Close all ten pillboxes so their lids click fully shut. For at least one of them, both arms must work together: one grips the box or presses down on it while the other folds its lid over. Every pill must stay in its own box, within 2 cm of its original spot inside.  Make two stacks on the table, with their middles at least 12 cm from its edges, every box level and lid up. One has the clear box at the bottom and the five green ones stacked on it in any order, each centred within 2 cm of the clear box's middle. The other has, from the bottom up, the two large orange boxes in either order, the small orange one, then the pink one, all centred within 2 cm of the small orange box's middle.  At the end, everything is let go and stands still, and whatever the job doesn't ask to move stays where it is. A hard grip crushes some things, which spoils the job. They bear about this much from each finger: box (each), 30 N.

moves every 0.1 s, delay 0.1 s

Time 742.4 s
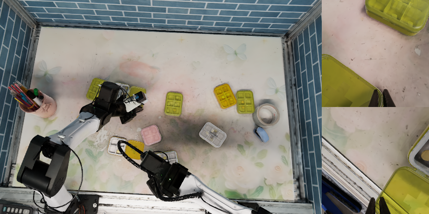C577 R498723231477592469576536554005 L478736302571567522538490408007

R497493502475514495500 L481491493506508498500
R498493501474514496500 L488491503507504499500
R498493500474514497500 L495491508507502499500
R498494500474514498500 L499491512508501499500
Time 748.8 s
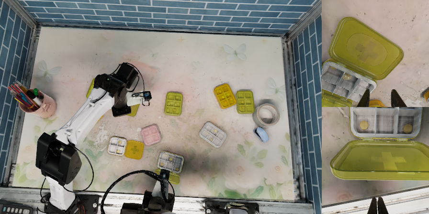C577 R503726223508597523597498477002 L460724302503600503529502404026

R501500509505499500500
R500499507504500500500
R499498504
hold
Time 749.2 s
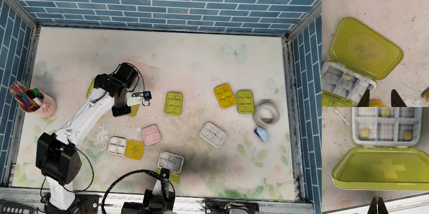C577 R503726225508596527597498478002 L460724302503600503529502404026

hold
hold
hold
R501500505 L506503496500502503500
R503500511 L512506492499503506500
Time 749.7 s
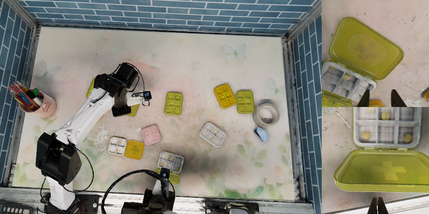C577 R503726226508596528597498478002 L460724302503600503529502404026

R504498514 L518509487498504508500
R504495514 L521512485498504510500
R504491511 L516515485497504512500
R503488510 L512516486497503513500
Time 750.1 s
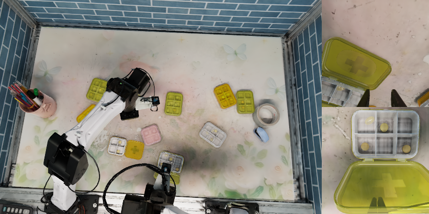C577 R504726230509596527597497476002 L468726298498600503523503403026

R502485510 L505517491497502511500
R502483510 L499519494498501509500
R502481510 L495517497498500507500
R501480511 L495516498499499505500
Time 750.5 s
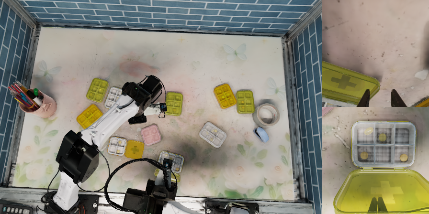C577 R506725233510596527597497476002 L471731295489599501518503402026

R501481512 L495513499499499504500
R502483513 L495510499499499503500
R503485516 L495508498499499503500
R503486519 L495508497498499502500
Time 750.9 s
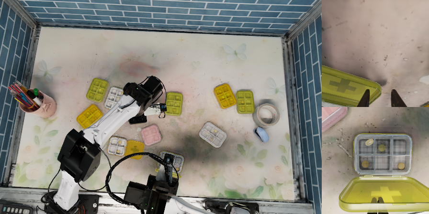C577 R507722237510596527597496476002 L471733296488599502519504402026

R504489525500498502500 L495508497498500502500
R504492529500498503500 L495508497498500503500
R502499530501497503500 L497506497
R499504526501497504500 L498505498
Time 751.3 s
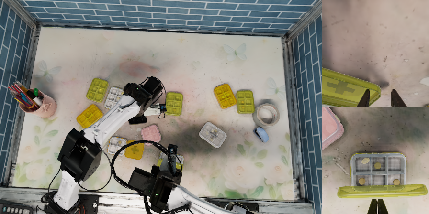C577 R511722247512596526597495475002 L470734295486599501519504402026

R497507519501496504500 L498502499
R498512513500496503500
R497513509499497502500
R497514507499498502500
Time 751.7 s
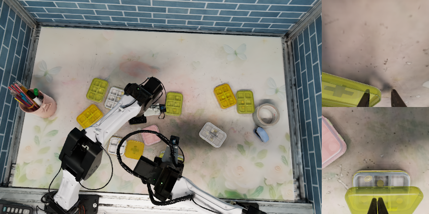C577 R511724252510596528597497476002 L470735295486599501519504402026

R496513505
R497510503
R496510502
R497512501
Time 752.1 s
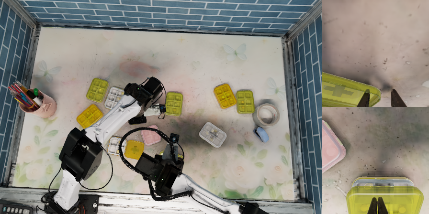C577 R511726254509596528597497477002 L470735295485599501519503402026

R498514501
R498515500
R497511500
R496506499
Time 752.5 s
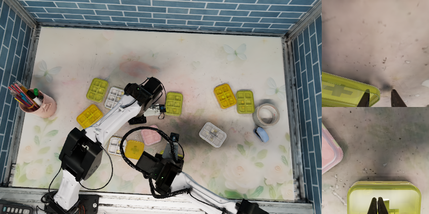C577 R512729255510596528597497477002 L470735295485599500519503402026

R496504499
R497504499
R497504498
R497504498
R498504498
R498504498
R498504498
R498503498
R498503498
R498503498
R498503498
R503494495497500499500 L500500500500500499479
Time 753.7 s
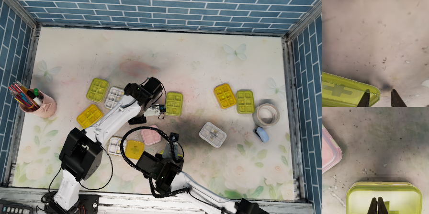C577 R512730255510596528597497478002 L470735295485599500519503402026

R509484491496500496500 L500500500500500499479
R508470492496500497500 L500500500500500499490
R506457494497500497500
R497451500501500502500
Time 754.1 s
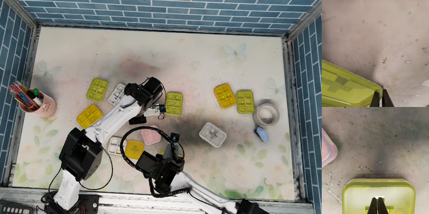C577 R513727254512596525597493478002 L470735295485599500519503402005

R492451504503500505500
R496465502503500504500 L506497497498500493500
R500477500 L511495495495500486500
R503485498 L513490495493499479500
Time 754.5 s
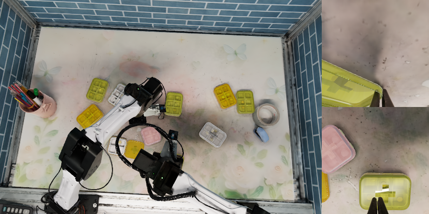C577 R510718255508596526597498478002 L470735295486599500519503402005

R502486498 L516485494491498473500
R501486499 L516481493491498471500
R500487500 L515477493492498470500
R499490501 L514475494493498469500
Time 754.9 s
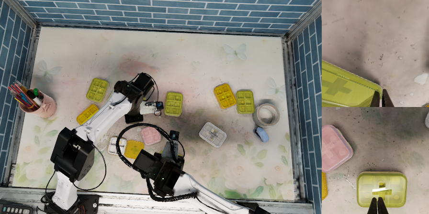C577 R511716255509596526597497478002 L471734294505600493523492403005

R500495501 L514473495494498469500
L513472497495499469500
L512471498496499469500
L511471498496499468500
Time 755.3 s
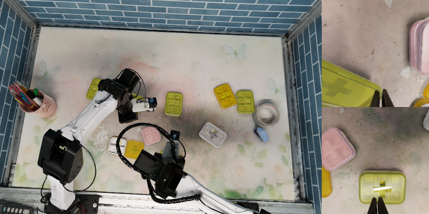C577 R511714255508596527597498478002 L471730292532594485524477406005

L510470498497499468500
L508470499498499468500
L507469499499499468500
L506470499500499468500
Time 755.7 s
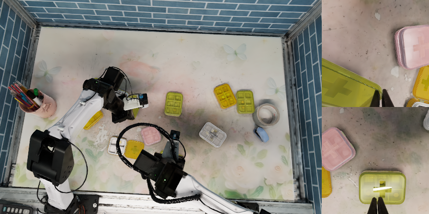C577 R511714255508596527597498478002 L471727291555582482522465409005

L505470500501498468500
L504470500501498468500
L503470500502498468500
L502471500502498468500
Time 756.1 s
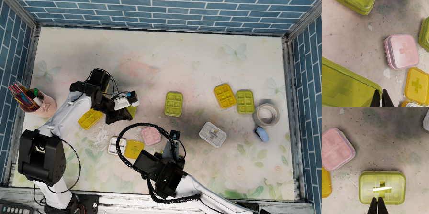C577 R511714255508596527597498478002 L470724290572567482518457411004

L500472499503498468500
L499473498503498468500
L498475498504497468500
L497478498503497469500
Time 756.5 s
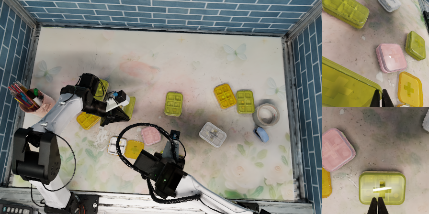C577 R511714255508596527597498478002 L467721289588544484509451413004

L496481498503496470500
L495489500500496476500
L495496499498496482500
L497495500498497488500
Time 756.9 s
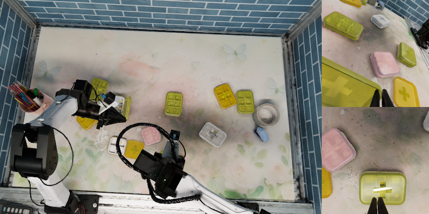C577 R511714255508596527597499478002 L466720288595527487502450414004

L499493500499498491500
L500493500500499494500
L500494501499499495500
L500494501499498495500
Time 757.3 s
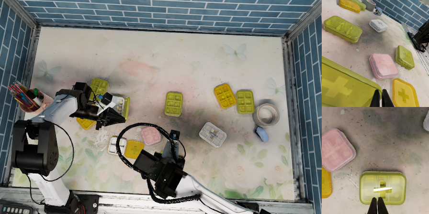C577 R511714255508596527597499478002 L465720288597522488500449414004

L500494502499498496500
L500494503500498496500
L500496502500499497500
L500497501
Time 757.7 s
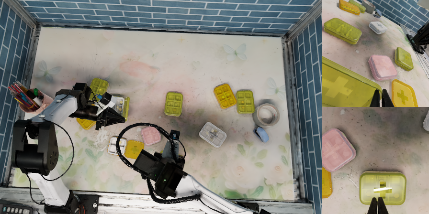C577 R511714255508596527597499478002 L465719288597519488500449414004

L501498501
L501498502501500500523
L500498502501500500523
L500499501501500500514
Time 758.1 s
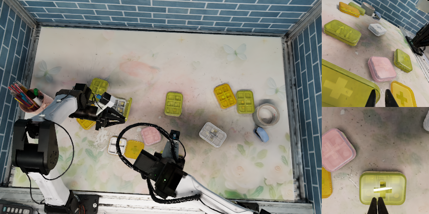C577 R511714255508596527597499478002 L465719288598517489499448414019

hold
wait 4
L493498501
L488497502
L484496501
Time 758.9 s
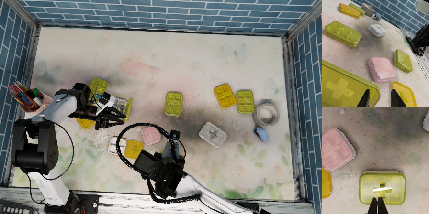C577 R511714255508596527597498478002 L465718289598517490499450414026

L487500497
L491501493496502502500
L494500492497503502500
L494499493497503503500
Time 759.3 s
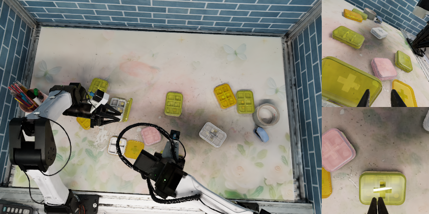C577 R511714255508596527597498478002 L461716290598515491500451413026

L493498493497502503500
L492499493496502503500
L493499493497502503500
L495501494497502503500
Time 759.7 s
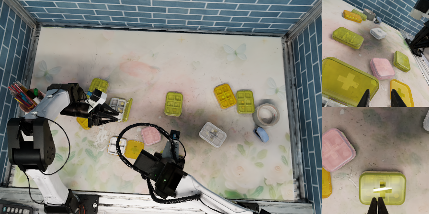C577 R511714255508596527597498478002 L459713290598515492500451413026

L497503493497503503500
L498503493497503503500
L498504494497502503500
L499505494497502502500
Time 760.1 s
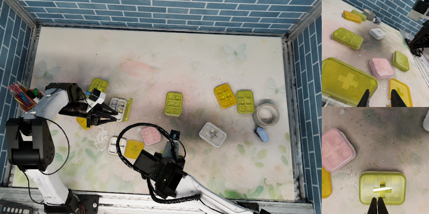C577 R511714255508596527597498478002 L459713290598516491500451413026

L499505495497502502500
L499504495497501501500
L499503497
L500501499
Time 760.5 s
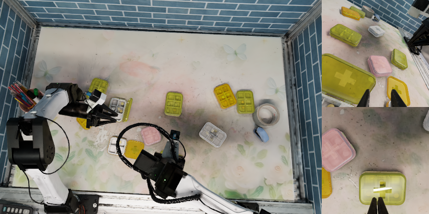C577 R511714255508596527597498478002 L458714289598517489499449414026

hold
hold
R492502497504495501525 L502498500501501504500
R484503494508490502525 L505495501501502509500
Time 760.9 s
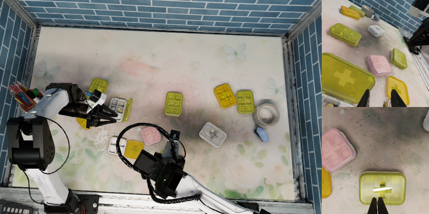C577 R511714255508596527597499478007 L458714289598517489499449414026

R476507484512483502513 L508493502505504515500
R470506477514479503500 L510487503509506520500
R468506474514477504500 L514484504512508522500
R467505474514477506500 L515486506513508523500
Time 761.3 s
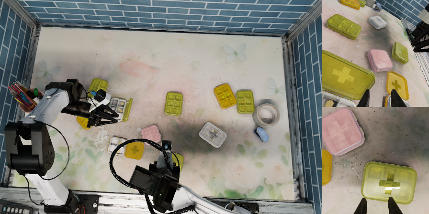C577 R505720247503593537600498498026 L460713288593533483502451413026

R475500485511484506500 L510490508511504517500
R476501483511484505500 L509492507511504518480
R475502479511483505500 L510492508512504519480
R480506473509483503500 L514490510515506521490
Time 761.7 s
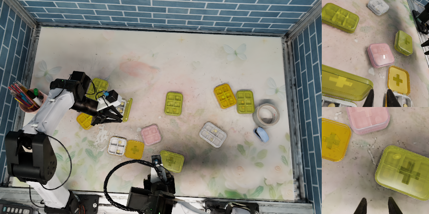C577 R500723241495590544599498514026 L463713288585549479503456410010

R486508473506484501500 L517487510517507522500
R491503487504491501500 L517487510517507523500
R493499496503495501500 L514487510517506523500
R494497500503498502500 L513487511517506523500
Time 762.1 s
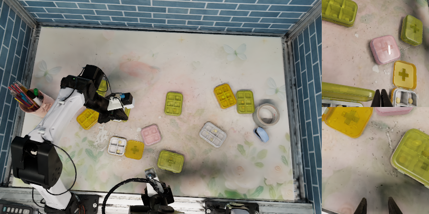C577 R497726234489588547596497528026 L468713289569568477502466406003

R495497500502498501500 L513488509516506523500
R496497500 L513490509515506523500
R497498500 L513494509514505523500
R497498499 L511502509513505523500
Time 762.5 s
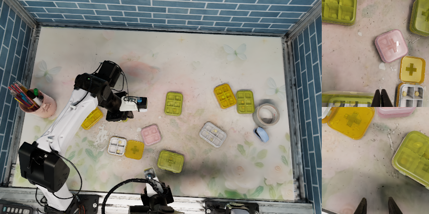C577 R496726234488587547596497529026 L472711290550585482497480402003

R497498499 L508509510513505524500
R498499500 L505512510513505524500
L504511511514505523500
L503510512515505522500
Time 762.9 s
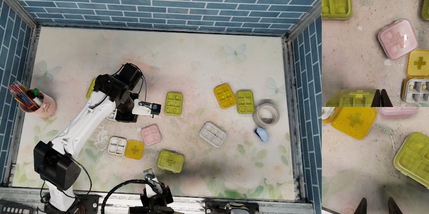C577 R496726234487587548595497530026 L475714291527595486491488401003

L502510512515505522500
L502509513515505520500
L503509513515504519500
L503510513513503513500
